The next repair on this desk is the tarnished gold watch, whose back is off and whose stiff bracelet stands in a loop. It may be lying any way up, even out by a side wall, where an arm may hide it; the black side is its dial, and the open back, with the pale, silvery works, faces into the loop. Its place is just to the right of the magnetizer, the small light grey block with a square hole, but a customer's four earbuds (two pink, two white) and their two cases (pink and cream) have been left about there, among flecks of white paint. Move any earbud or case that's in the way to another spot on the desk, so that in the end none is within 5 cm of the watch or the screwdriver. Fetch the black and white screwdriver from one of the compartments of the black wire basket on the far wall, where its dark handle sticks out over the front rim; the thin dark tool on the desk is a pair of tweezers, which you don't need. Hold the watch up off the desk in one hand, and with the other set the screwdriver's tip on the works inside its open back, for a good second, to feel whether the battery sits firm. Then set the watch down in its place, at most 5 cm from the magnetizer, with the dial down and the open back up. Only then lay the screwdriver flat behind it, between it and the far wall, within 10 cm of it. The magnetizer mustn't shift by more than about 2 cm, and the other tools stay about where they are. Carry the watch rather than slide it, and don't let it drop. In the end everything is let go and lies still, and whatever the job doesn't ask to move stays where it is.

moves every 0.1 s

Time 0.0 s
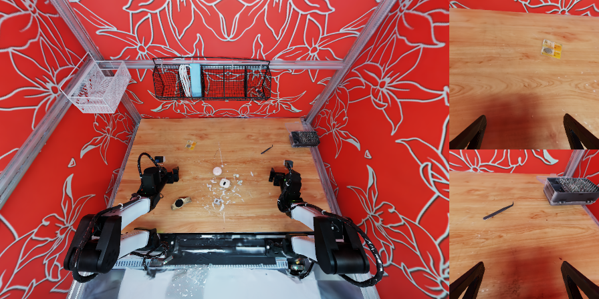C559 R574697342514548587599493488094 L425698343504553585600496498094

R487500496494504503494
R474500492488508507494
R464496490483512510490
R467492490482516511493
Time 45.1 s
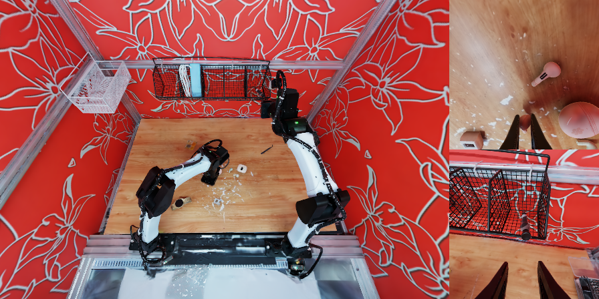C559 R542624392488541591599499513035 L481705326494600497538505592015

L483466466502516498490
L483479466501516499490
L483488465501518499490
L484492467501518498490
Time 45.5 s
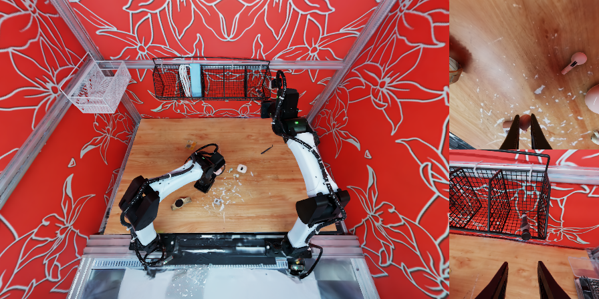C559 R542624392488541591599499513035 L475700314493600497552506585015

L485492467502518498490
L487489468503519496490
L488489469504519495490
L487491470503518496490
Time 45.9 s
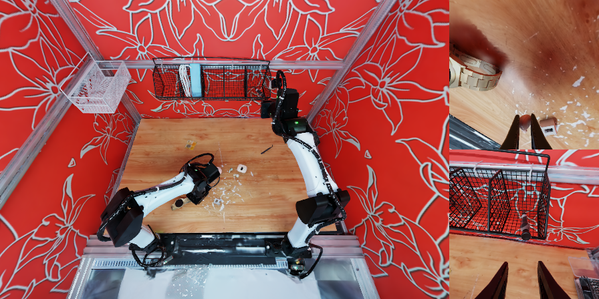C559 R542624392488541591599499513035 L469700301492600498566507575015

L487491469503519496490
L487493468503519496490
L486494468502518496490
L486496468502519497490
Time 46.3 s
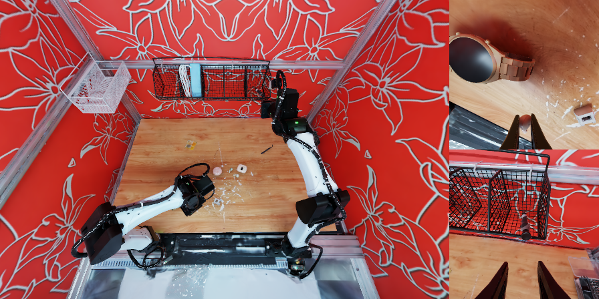C559 R542624392488541591599499513035 L464699290493600500579506561015

L487499470502519497490
L490500476502516497490
L494506487502510497490
L500511495502505497490
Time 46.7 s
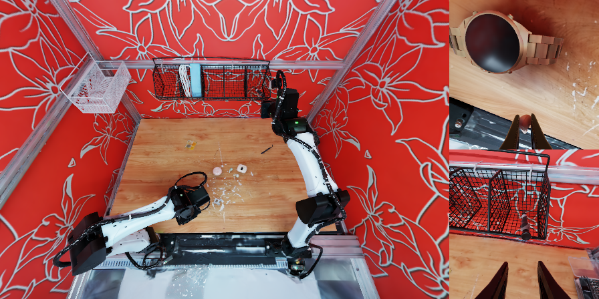C559 R542624392488541591599499513035 L459701282493600500587506549015

L502514498502502497490
L504513499502502497490
L505510501502501496490
L506507502502501496490
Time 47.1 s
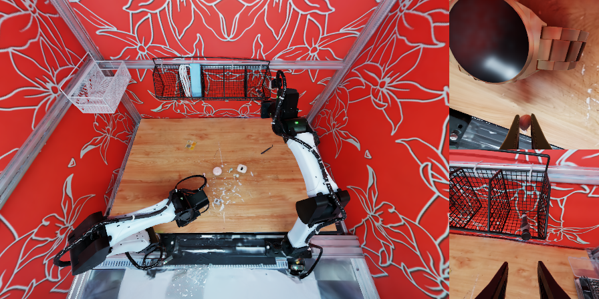C559 R542624392488541591599499513035 L458706280493600501588505548015

L506506502502501497490
L506506503502500497490
L505508502
L504508502
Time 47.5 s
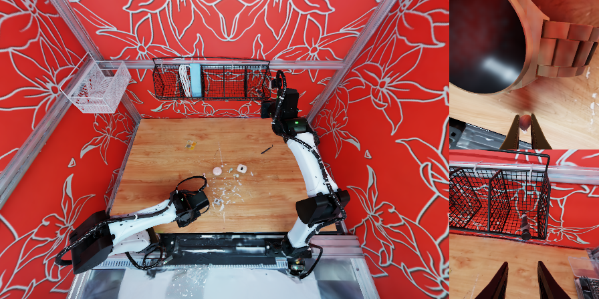C559 R542624392488541591599499513035 L459708280494600501588505548015

L504506502
L505502503
L505500503
L504499502501500498522
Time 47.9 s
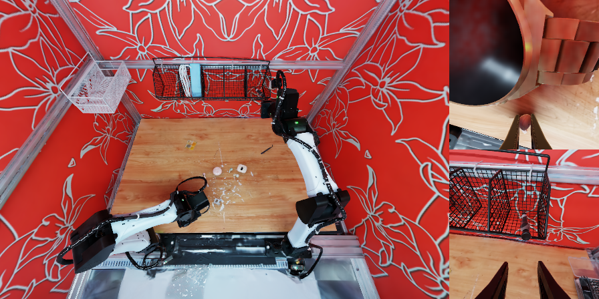C559 R542624392488541591599499513035 L459710281495600501588504548017

L503499502501500498522
L503499501501500499517
L503499501
L502499501
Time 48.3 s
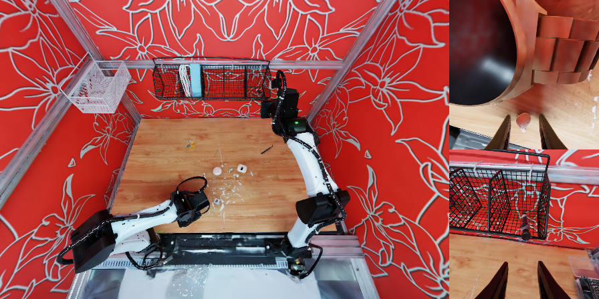C559 R542624392488541591599499513035 L459710281495600502588503548036

hold
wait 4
L500481502
L499462504
L498458508500506499500
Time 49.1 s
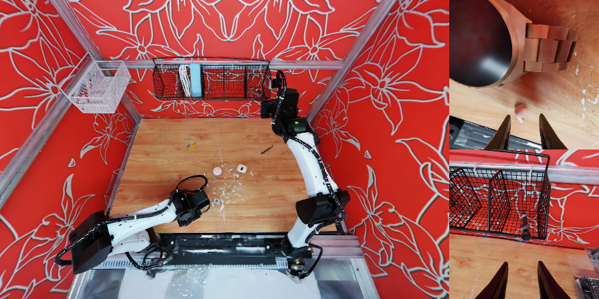C559 R542624392488541591599499513035 L461704282497600503588501547036

L495465509500513500500
L487481505498520503500
L486489503498525504500
L490490504499528502500
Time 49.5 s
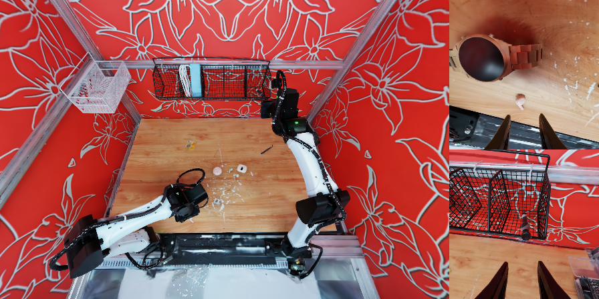C559 R542624392488541591599499513035 L459698284497600503594502533036

L494489507499529500500
L495488509500530500500
L496487510500530499500
L496488510500531499500
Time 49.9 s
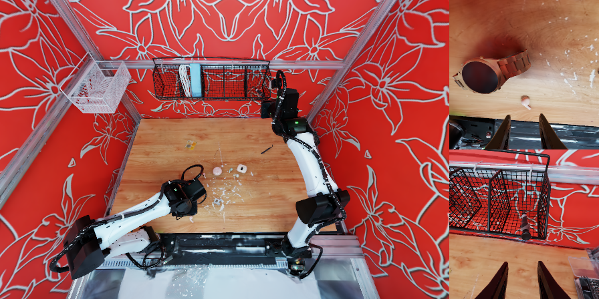C559 R542624392488541591599499513035 L458696287497600504600503507036

L495488510500531499500
L495489510500531499500
L496489511500531499500
L496489511500531499500
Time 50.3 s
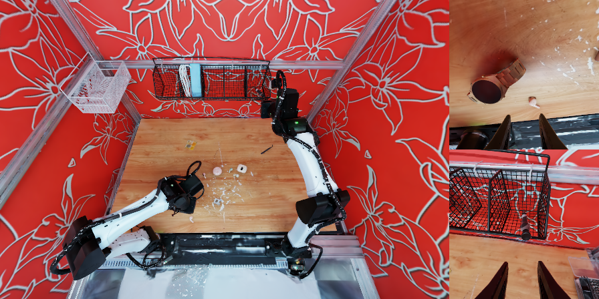C559 R542624392488541591599499513035 L456694290498600504598502480036

L496489512500531499500
L496490511500531500500
L496491511499531500500
L496491511499531500500
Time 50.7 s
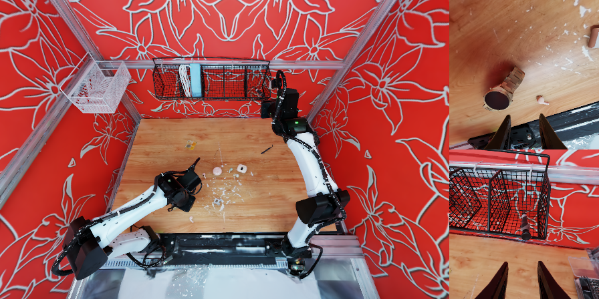C559 R542624392488541591599499513035 L455691293500600505589502454036

L496491512499531499500
L496491512500531499500
L497491512500531499500
L499493508499523499500
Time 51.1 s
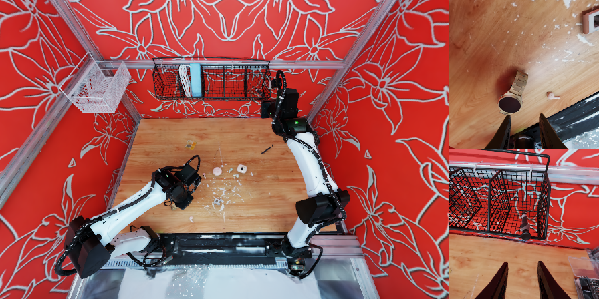C559 R542624392488541591599499513035 L453689296501600505573503432036

L499493508499521499505
L499493507499520499505
L499493508500520499500
L499493508500520498500
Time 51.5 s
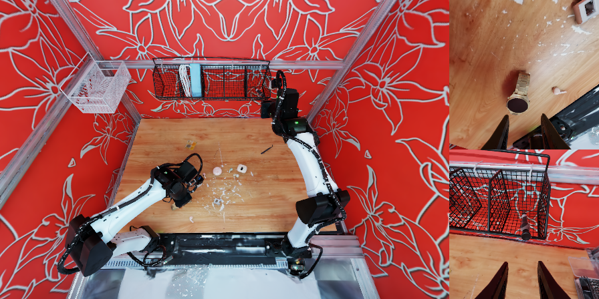C559 R542624392488541591599499513035 L452688298501600504560503420040

L499493509499521498500
L498493509499520498500
L500494507499515499500
L501496503500510499500
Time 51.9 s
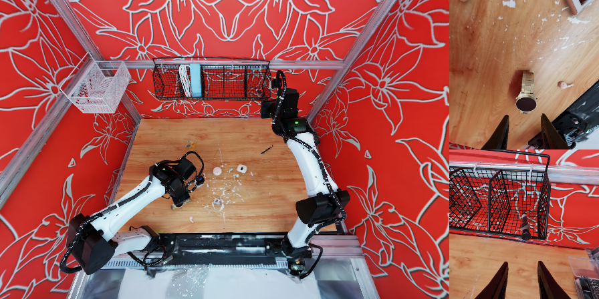C559 R542624392488541591599499513035 L451687301501600504547503412040

L502497501499506498500
L502497501499503498500
L502497501499502498500
L502497501
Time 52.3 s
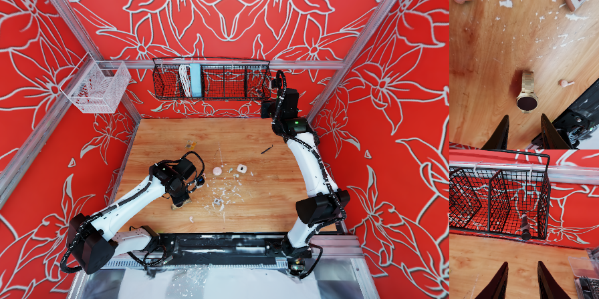C559 R542624392488541591599499513035 L451687301501600504544503410040

L503498501
L503498501
L502499500
hold
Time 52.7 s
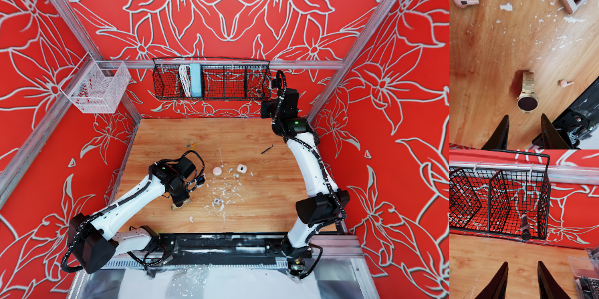C559 R542624392488541591599499513035 L451686301502600503543502410040

hold
hold
hold
hold
L488506493501500499500
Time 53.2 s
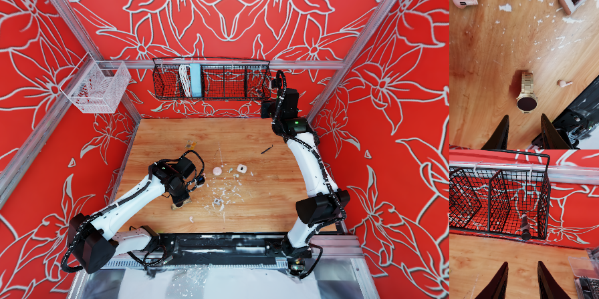C559 R542624392488541591599499513035 L451686301503600503543501410040

L476511486501501497500
L474512484501501497500
L472512482501502496500
L474513484502503496500
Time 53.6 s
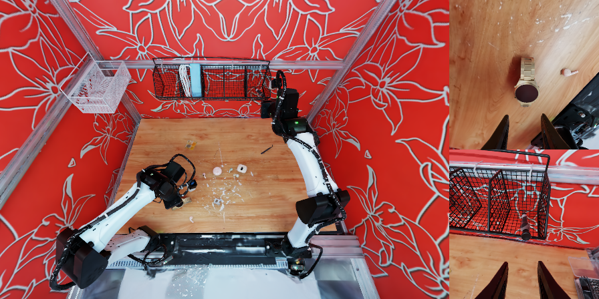C559 R542624392488541591599499513035 L442689296506600503545500411040

L475515484501503496500
L484516489501504497500
L493518494501505497500
L499521497501504498500
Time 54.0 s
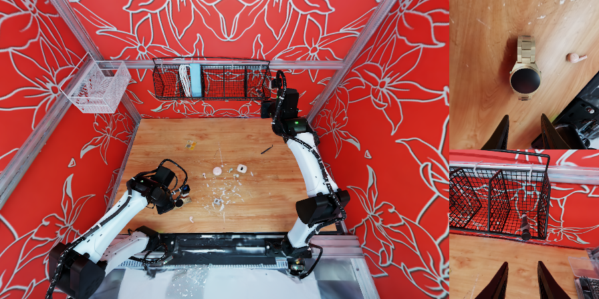C559 R542624392488541591599499513035 L436694292508600502544499410040

L501522499501503499500
L502515501502502499500
L503514502
L503514501
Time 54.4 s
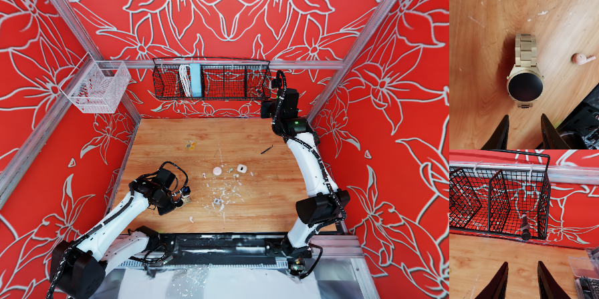C559 R542624392488541591599499513035 L437698292508600503542499409040

L502516499
L502513499
L502512499
L502512499
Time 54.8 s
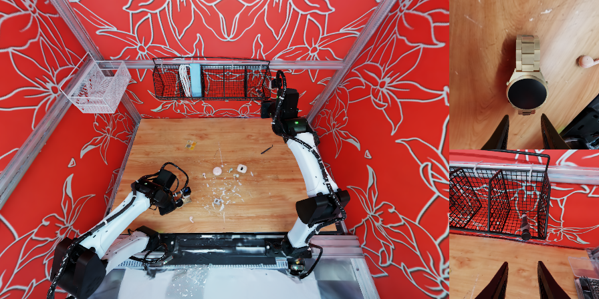C559 R542624392488541591599499513035 L437700293508600504542500409040

L501514498
L501514497
L501511498
L502508498
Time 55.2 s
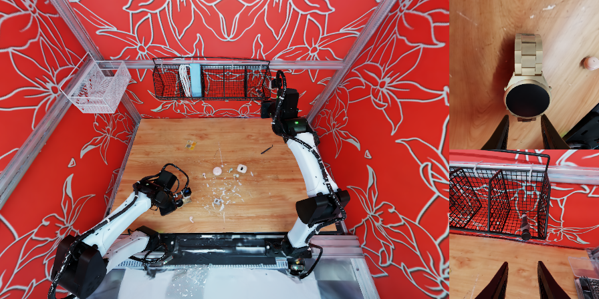C559 R542624392488541591599499513035 L437702293508600504542500409040

L501507498
L501506497
L501506496
L500506496
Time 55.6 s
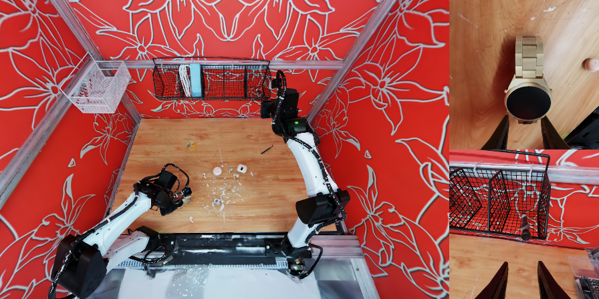C559 R542624392488541591599499513035 L437703293508600504542500409040

L500505497
L500503499
hold
hold
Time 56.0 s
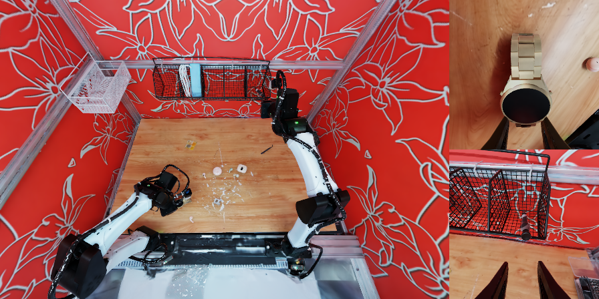C559 R542624392488541591599499513035 L437704292508600504542500409040

hold
hold
L500500499500499500460
L500500499500499500460
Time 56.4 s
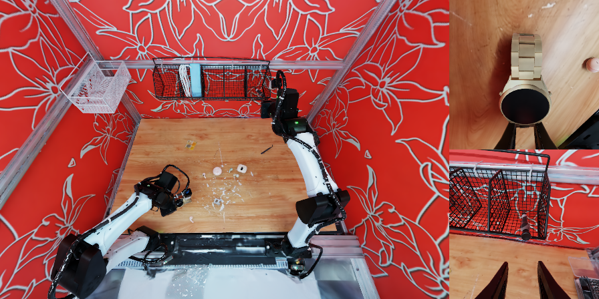C559 R542624392488541591599499513035 L437704292509600504542500409023

L500500499500499500478
L500500499500500500478
L500500499500500500478
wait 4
L499489500
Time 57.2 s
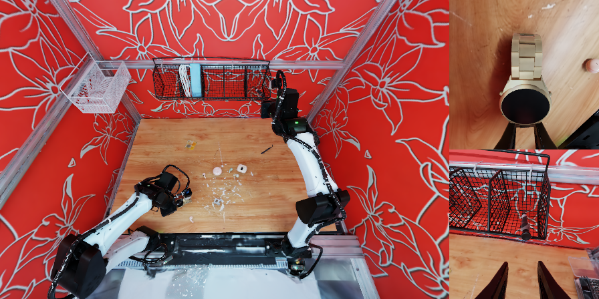C559 R542624392488541591599499513035 L437704292509600504542500409023

L499478500
L505466502499499499490
L512456508499498497490
L514464508495494493490
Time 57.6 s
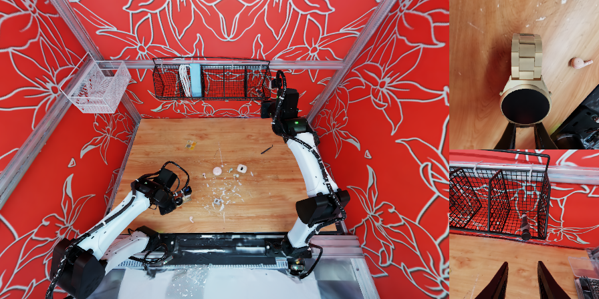C559 R542624392488541591599499513035 L439696293510599503543499410023

L512478504488490490490
L511491499483488487490
L511493500482486486490
L516490503484486484490
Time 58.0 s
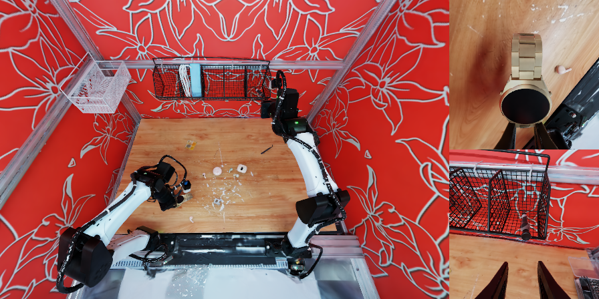C559 R542624392488541591599499513035 L441694293520597489552480417023

L518489506485486483490
L520490506485486482490
L520490506484485482490
L521490506484485482490
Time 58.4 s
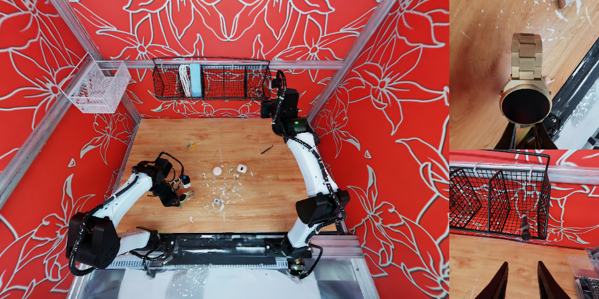C559 R542624392488541591599499513035 L445694294536591478559460430023

L521489508484485481490
L521489508484485481490
L521489509483485481490
L520489508483484481490
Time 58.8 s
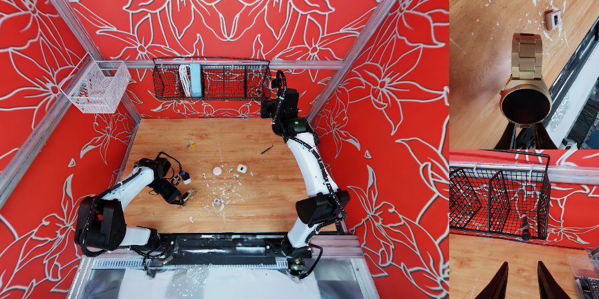C559 R542624392488541591599499513035 L450694295553580470560440447023

L520488509483484481490
L518488508483484481490
L518489508483484481490
L516490507482483481490
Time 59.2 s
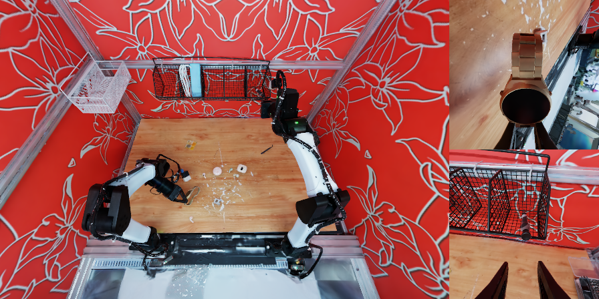C559 R542624392488541591599499513035 L454694297568566467556425466023

L515490506482483481490
L514499505486487485490
L514506506490491489490
L513510507495494493490
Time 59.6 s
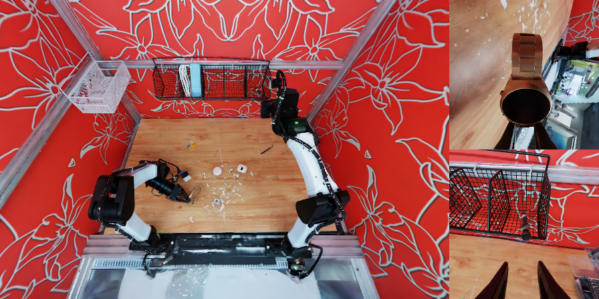C559 R542624392488541591599499513035 L457696297578553468550415483023

L511511508497495495490
L508506507499496496490
L506505506499497496490
L504504505499498496490
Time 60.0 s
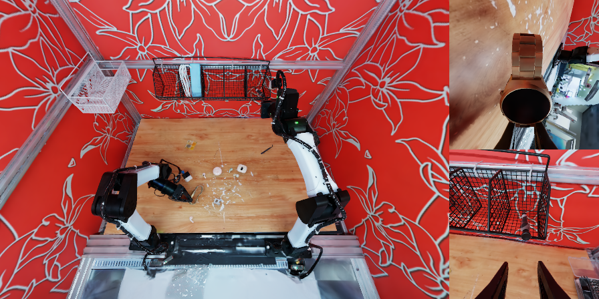C559 R542624392488541591599499513035 L459700299579553469550415484023

L504505503498498496490
L503504502498498496490
L503504502498498496490
L503505502498498497490
